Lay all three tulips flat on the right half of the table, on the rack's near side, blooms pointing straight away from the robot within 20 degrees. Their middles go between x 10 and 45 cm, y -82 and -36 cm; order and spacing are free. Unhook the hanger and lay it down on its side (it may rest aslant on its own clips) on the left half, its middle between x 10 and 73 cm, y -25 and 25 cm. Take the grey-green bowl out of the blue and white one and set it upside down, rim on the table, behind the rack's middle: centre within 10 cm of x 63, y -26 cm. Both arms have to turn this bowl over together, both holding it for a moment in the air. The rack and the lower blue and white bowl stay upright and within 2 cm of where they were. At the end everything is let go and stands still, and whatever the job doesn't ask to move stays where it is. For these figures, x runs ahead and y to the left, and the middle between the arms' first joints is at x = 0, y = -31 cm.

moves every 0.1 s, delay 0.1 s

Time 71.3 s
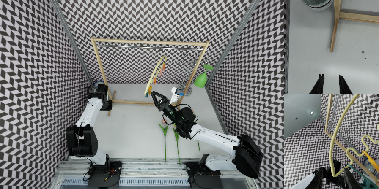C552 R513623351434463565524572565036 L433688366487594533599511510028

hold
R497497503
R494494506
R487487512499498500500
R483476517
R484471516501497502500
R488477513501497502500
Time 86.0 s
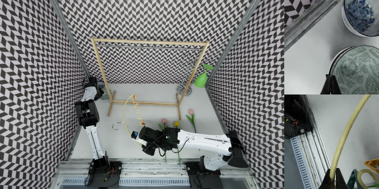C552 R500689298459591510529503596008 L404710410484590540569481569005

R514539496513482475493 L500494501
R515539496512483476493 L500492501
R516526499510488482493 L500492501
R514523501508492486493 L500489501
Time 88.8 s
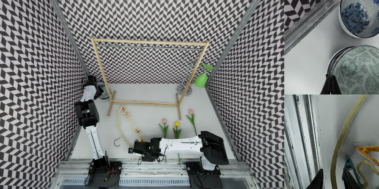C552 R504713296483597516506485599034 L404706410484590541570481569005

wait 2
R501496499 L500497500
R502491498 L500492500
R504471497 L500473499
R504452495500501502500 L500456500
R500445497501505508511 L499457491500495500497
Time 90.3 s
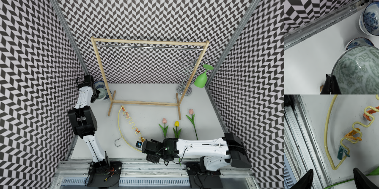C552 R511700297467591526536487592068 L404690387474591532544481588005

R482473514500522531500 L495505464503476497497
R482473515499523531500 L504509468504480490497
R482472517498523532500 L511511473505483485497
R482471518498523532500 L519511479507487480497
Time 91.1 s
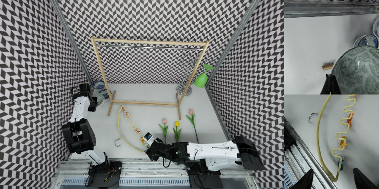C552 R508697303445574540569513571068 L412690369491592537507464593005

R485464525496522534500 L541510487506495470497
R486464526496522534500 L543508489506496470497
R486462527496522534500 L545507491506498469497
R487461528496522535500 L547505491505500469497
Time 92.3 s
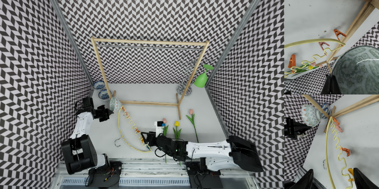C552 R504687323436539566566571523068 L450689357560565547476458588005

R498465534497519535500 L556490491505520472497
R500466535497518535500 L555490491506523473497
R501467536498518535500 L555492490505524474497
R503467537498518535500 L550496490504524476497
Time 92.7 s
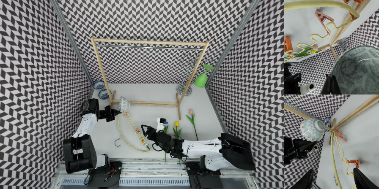C552 R503684332440527575550586509068 L465685356579547539484455588005

R504468537499517535500 L546499489503523479497
R503467528501513529500 L532501491502517484497
R502466526502511528500 L522502492500512487497
R501466524503510527500 L514503492499509490497
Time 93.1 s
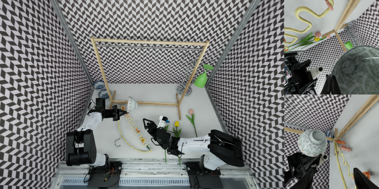C552 R505684340447519582534594499068 L475683355589535527492452587005

R501468525503510525500 L512505493498508491497
R501469523503509523500 L511508492496507492497
R501468520503507521500 L510508493496506493497
R501470517504507519500 L509508492496506493497
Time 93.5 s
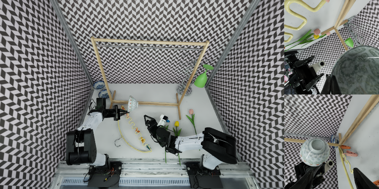C552 R506683345451514586521598496068 L476682355591533527493450586005

R501473516504506518500 L508509492495506493497
R501475516504506517500 L508509492495506493497
R502475516504506516500 L508509492495505494497
R502473514504505515500 L507508493496505495497
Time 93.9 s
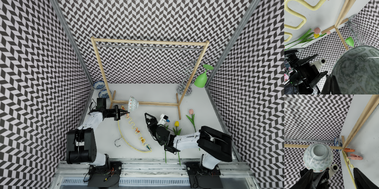C552 R506683348455510588513599495068 L477684354592531524493452588005

R501473511504504513500 L505503495498503496497
R500475509504503512500 L502499498500502497497
R500476508504502510500 L501498499
R500478507504502509500
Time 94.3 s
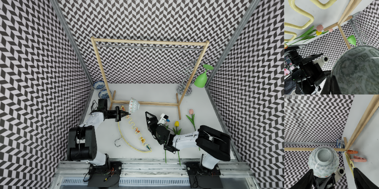C552 R507682350456508589509599495068 L478684353594528521494454589005

R500478507504502509500
R499478506504502509500
R499481505503501507500
R500487503502501505500
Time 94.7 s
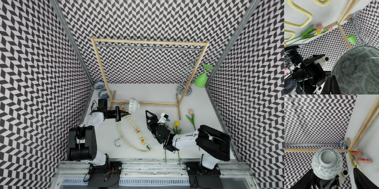C552 R506678351457504590503600497068 L478684353594528521494454588005

R500494501
R500497500
hold
hold
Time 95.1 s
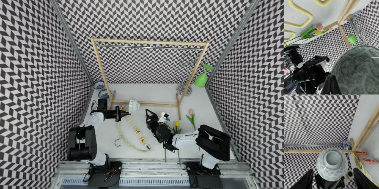C552 R506676351457502590501600498068 L478684353594528521494454588005

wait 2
R496500503
R492500507
R484501516
R479506521
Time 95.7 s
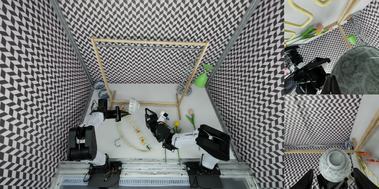C552 R504673353458499591498600500068 L478684353594528521494454588005

R477510521499500497500
R480512516498499496500
R486512509498498496500
R489512507498498496500
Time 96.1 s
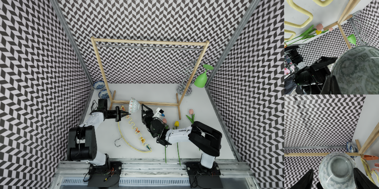C552 R499673360460499592497600500068 L478684353594528521494454588005

R489512507498498496500
R487512507498497496500
R488512507498497496500
R489512505498497496500
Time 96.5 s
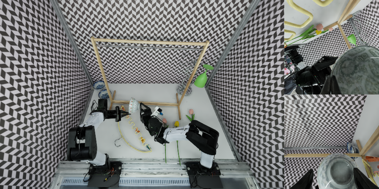C552 R496673362460498592497600500068 L478684353594528521494454588005

R489512505498497496500
R487511504498497496500
R487510503498497496500 L500499498
R488509501499496497500 L501498497
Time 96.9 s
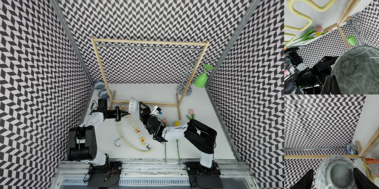C552 R495674365462500592498600500068 L478685354593530523494453588005

R489508499499496497500 L503498496
R490508498499495498500 L503498496
R490507498499495498500 L503498496
R490507498499495498460 L503498497
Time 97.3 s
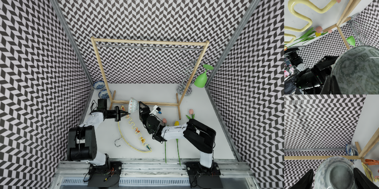C552 R495674365463500593499600499068 L477685354593530523493453588005

R489507497499495498460 L503498497
R490503497500495499460 L502499497
R490499496500495500471 L502498498
R490502495500494499481 L502497498
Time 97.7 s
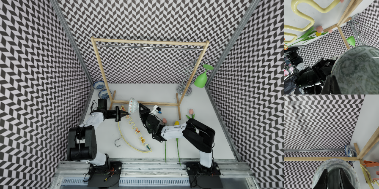C552 R496674367464499593498600500001 L477686353593530522493456589005

R490507494499494497500 L502495499502502499497
R490508493499494497500 L502496499502502499497
R491508493499494497500 L502495499503502499497
R491508493499494497500 L502495500503502499497
R491508494499494497500 L502495500503502499497
R491507493499494497500 L502495500503502499497
R491508494499494497500 L502495500503502499497
R491508493499494497500 L502495500503502499497
R490508493499494497500 L502495500503502499497
R491508493499494497500 L502495500503502499497
R491507493499494497500 L502495500503502499497
R491507493499494497500 L502495500503502499497
R491507494499494497500 L502495500503502499497
R491507494499494497500 L502495500503502499497
R491508494499494497500 L502495500503502499497
R491507493499494497500 L502495500503502499497
R491507493499494497500 L502495500503502499497
R496507493499494497500 L502495500503502499497
R501507492499494497500 L502495500503502499497
R506507487499493497540 L502495500503502499497
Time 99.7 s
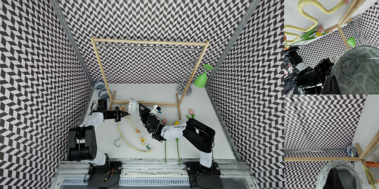C552 R496675367463500593498600500000 L477686353593530522493457590005

R510507484499493497540 L502495501504502499497
R513503484499494498524 L501495502505502499497
R514496487500496500500 L499496504504500500497
R514493490 L497497505503499501497
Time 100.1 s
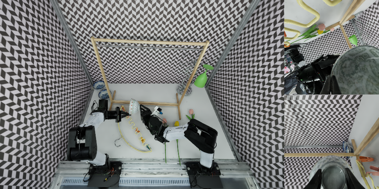C552 R497677363456502590501600498039 L479685351594528519495456589005

R514496491500499500527 L496499506502498501497
R516497492500501500527 L496500507502498502497
R517496492501501500514 L497500506501498502497
R518494493 L497501505
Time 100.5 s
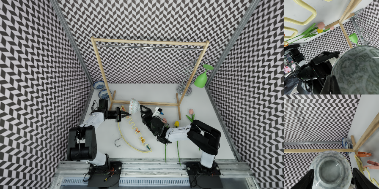C552 R498678360451504587502600497066 L479684352594527519495454589005

R516493495501503502500 L497502503
R515491498502504502500 L498503502
R514491499502504502500 L498504502
R514491499502505502500 L498504502
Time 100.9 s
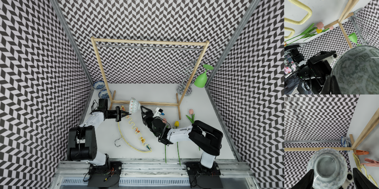C552 R498679359450504586503600497066 L479684352594527519495453588005

R514491500502505502500 L498503502
R514490500502505502500 L498503501
R512491500502504502500 L499502501
R509494502501504501500
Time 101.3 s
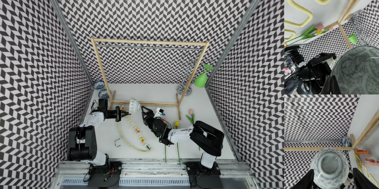C552 R500677358450502587501600498066 L479684353594528520495453588005

R506499502500504500500
R504502502
R502502501
hold
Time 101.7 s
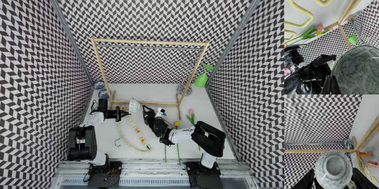C552 R502676359453502588500600498066 L479684353594529520495454589005

R500502500
R499502499
R499502499
R499502499
R499502499
R499502499
hold
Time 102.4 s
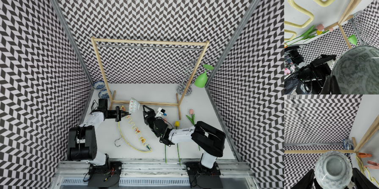C552 R502676359453502588501600498066 L479684353594529520495454589005

hold
hold
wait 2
R496500503500499501495
R493501507501499501495
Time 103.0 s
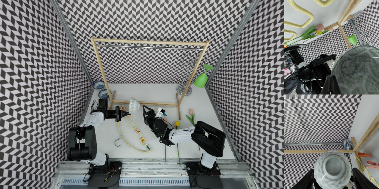C552 R502676359453502588501600498064 L479684353594529520495454589005

R488501510501499501494
R485501513
R485502514
R487503513
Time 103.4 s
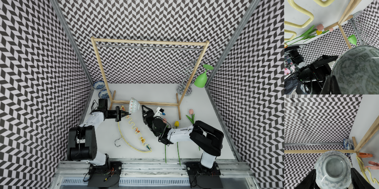C552 R499676360453501588500600499058 L479684353594529520495454589005

R488504511
R488505511
R488506511499499500500
R489506510
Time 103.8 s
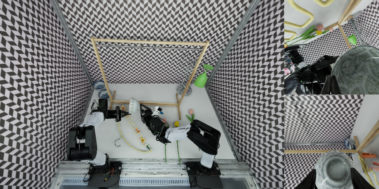C552 R496675362453500588499600499058 L479684353594529520495454589005

R491507509
R493507508
R494506507
R495506507
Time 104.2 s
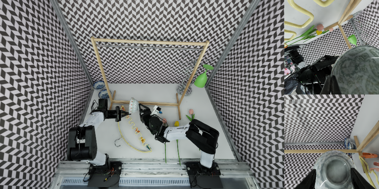C552 R495675362453501588500600499058 L479684353594529520495454589005

R496506506
R496506506
R497505506
R499503504
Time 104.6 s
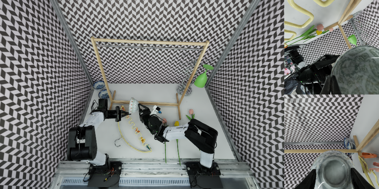C552 R494677363452502588501600498058 L479684353594529520495454589005

R500500502
hold
hold
hold
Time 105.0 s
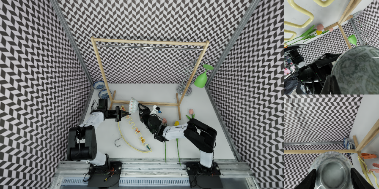C552 R494677364452502588500600498058 L479684353594529520495454589005

R500499500501500500495
R500499500501500500495
R500499500501500500490
R500500500500500500492
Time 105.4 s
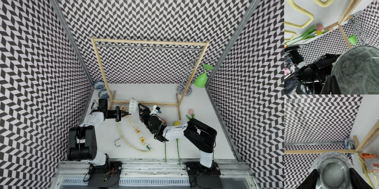C552 R494677364452502588500600498052 L479684353594529521495454589005

R500500500500500500490
R499500499500499500493
R500500499500499500493
R500500499501499500494
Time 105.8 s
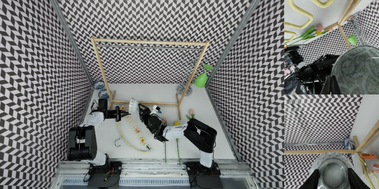C552 R494677364453501588499600498049 L478684353594529521495454589005

R500500499501499500504
R499500499501499500490
hold
hold
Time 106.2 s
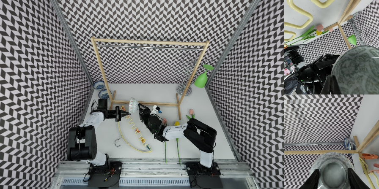C552 R494677364453501588499600498048 L478684353594528521494454588005

hold
hold
hold
hold
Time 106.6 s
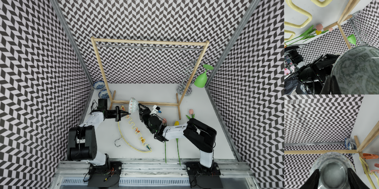C552 R494677364452500588498600499048 L478684353594528521494454588005

hold
hold
R500502499
hold
hold
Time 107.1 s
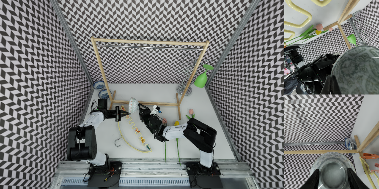C552 R494677364452500588498600499047 L478684353594528521494454588005

hold
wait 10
L500501500500500500523
L500501500500500500523
R501500500499501500460 L500500500500500500516
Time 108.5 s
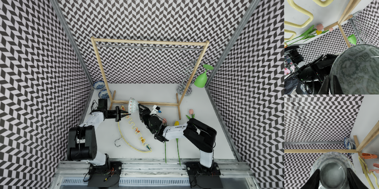C552 R494680364450504587505600499045 L479684353594528520495454589025

R502490502500502507460
R502485503500503509460 L498500501
R502484503501503509490 L498500501
R501484502501502508490 L496499500
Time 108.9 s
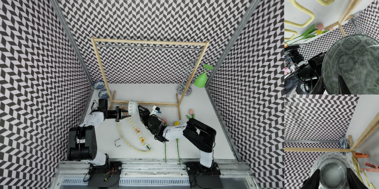C552 R494681363450506587506600497045 L479684353594528520495454589026

R502485503501502507490 L493498499
R503485510503501503490 L485496498
R504485517504500498490 L478494497
R505486529505497491490 L475493494499500499533
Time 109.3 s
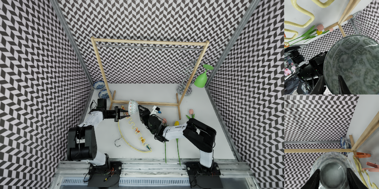C552 R494680365451504587503600497045 L475683353593529522495452588026

R507489538506495484490 L475494489498501498533
R506495541506492477490 L478494486497502498540
R503501539505490473490 L480494485497502497537
R500506536505487470490 L488495486497502496526
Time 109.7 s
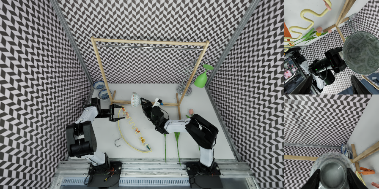C552 R500675380452505588516599503045 L466681353593531522495451587086

R499511535504486468490 L493495487497502496508
R498518535503486467490 L499496490497501496500
R499524534503487466490 L500496494497500496500
R499528532503487465490 L500497497497500497500
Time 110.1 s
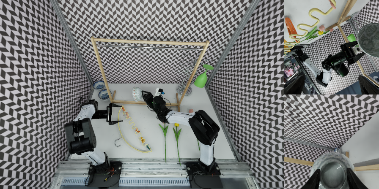C552 R502673394448513584540591511045 L465681350593530520497451587094

R500528530503487465490 L499497498497499497500
R501527529503487466490 L499497498497499497500
R502525528503487466490 L499498499497499497500
R503526526503487467490 L499498499497499497500
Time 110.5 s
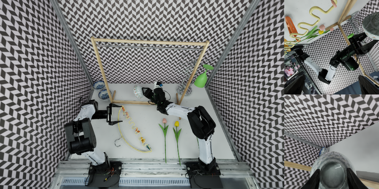C552 R504678405447525581563575518045 L465680350593530520497451587094

R503528524503487467490 L499499500498499498500
R503531522503487467490
R504533520503487466490
R504534518503488467490
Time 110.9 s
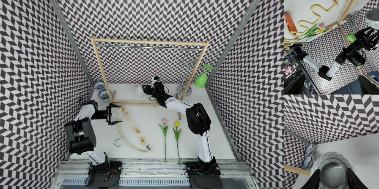C552 R505682415448536578580554528045 L465680350594528520495453588094

R505534517503488467490
R505534516503488467490
R506535515503489467490
R507537513503489468490
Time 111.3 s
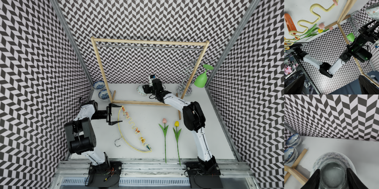C552 R506689422452546575588528539045 L465680350594528520495453588094

R509540512502490469490
R509541511501492475490
R510540509500495481490
R509535506499496486490
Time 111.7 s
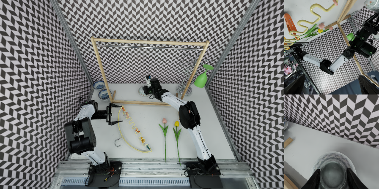C552 R507699425458553573588507546045 L465680350594528520495453588094

R507525504499497491490
R505518504500498494490
R503513504500499496490
R502513504501499497490
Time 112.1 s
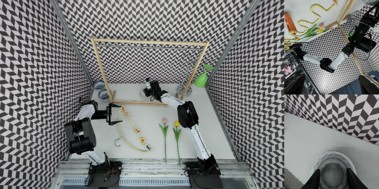C552 R508705426460557572588502547045 L465680350594528520495453588094

R502514504
R502512503
R503512503
R503515502
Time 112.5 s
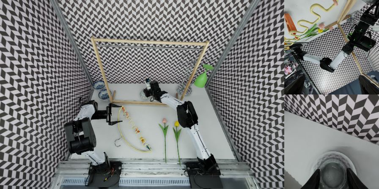C552 R508706427460556572588502547045 L465680350594528520495453588094

R503517501
R504519500499499497490
R504520499498499497490
R505519499498499497490
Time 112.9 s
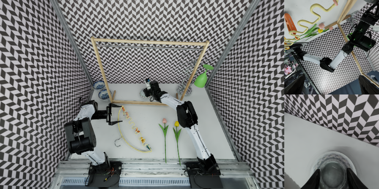C552 R508706427459555573588502548045 L465680350594528520495453588094

R505518499498499497490
R504517499498499497522
R504517499498499497522
R504517498498499497520
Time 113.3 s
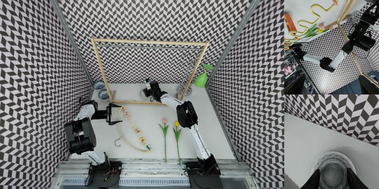C552 R508706428459554574588502548056 L465680350594528520495453588094

R505521496496499496500
R505523495494500496500
R503522494494500496500
R502518494495500497500
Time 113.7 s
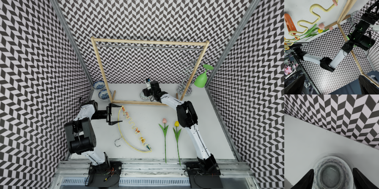C552 R509708428460554574588500548066 L465680350594528520495453588094

R501511495496500498500
R500504497
hold
hold
